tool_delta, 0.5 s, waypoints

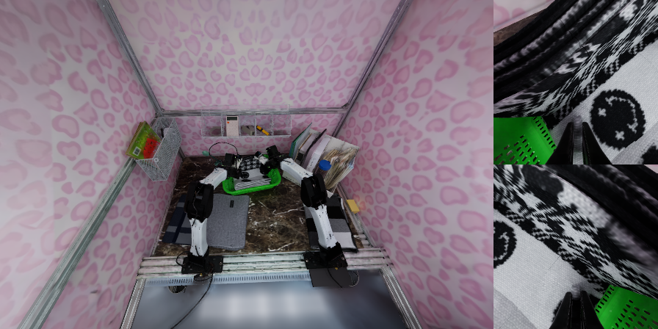R 81 824 648, -45 81 38, 65 1 76, 9. L -83 823 615, 26 80 53, 90 0 -44, 9. Camera 898, -2 77 64, 100 2 0

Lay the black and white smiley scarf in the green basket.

R497499501500498501491 L496501501500498499491
